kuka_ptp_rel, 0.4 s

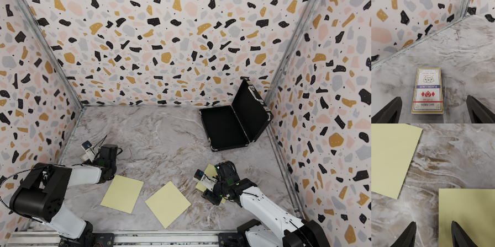R joints 24 62 26 -29 -18 -31, 189 -164 51, 26 45 -85, 86 -51 -1, 44. L joints -13 94 31 16 -52 -38, 348 364 66, 58 68 -45, 76 -65 -1, 84. Camera -125 -54 887, 64 -2 -77, -1 -100 2

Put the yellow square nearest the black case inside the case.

R: PTP_REL {A1 -3.15, A2 5.39, A3 -3.90, A4 8.32, A5 -1.01, A6 -2.22}
R: GRIP(44.2)
L: PTP_REL {A1 1.92, A2 6.33, A3 -3.24, A4 11.28, A5 1.33, A6 2.27}
L: GRIP(84.0)
